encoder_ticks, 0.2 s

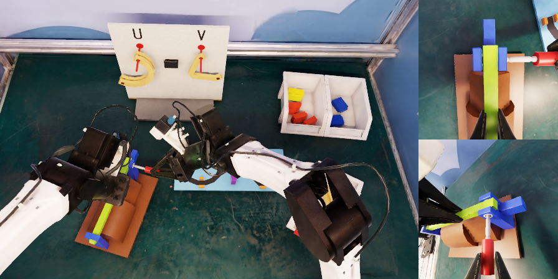R joints 35 121 80 -6 -50 1, 334 90 92, -9 87 -48, 78 -24 -58, 13. L joints -23 83 57 -43 -1 -6, 290 183 97, 33 -10 -94, -30 -96 0, 13. Camera -2 -3 859, 48 -4 -88, -2 -100 3
2451,3430,2962,1982,1479,2057,13,1789,2988,2691,1560,2034,1983,13

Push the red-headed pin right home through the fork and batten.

2457,3441,2984,1975,1487,2060,0,1788,2987,2690,1561,2034,1984,0
